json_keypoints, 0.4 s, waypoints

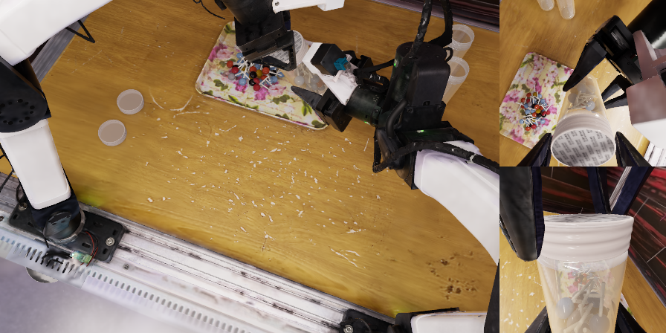R 319 -28 200, 36 88 -29, 90 -26 34, 55. L 304 12 269, 20 -45 -87, -91 -41 0, 56. Camera -97 -81 735, 40 15 -91, 34 -94 0
{"right": {"points": [275.0, -133.9, 235.3, 284.7, -18.2, 187.1, 352.5, -37.5, 212.9]}, "left": {"points": [279.4, 65.4, 374.0, 269.1, -3.8, 269.5, 338.0, 27.3, 269.4]}}

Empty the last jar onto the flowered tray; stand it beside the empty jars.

{"right": {"points": [275.6, -135.3, 232.8, 302.8, -24.6, 191.5, 334.1, -33.3, 203.3]}, "left": {"points": [280.4, 66.4, 373.9, 299.1, -2.8, 276.1, 310.2, 27.6, 263.0]}}
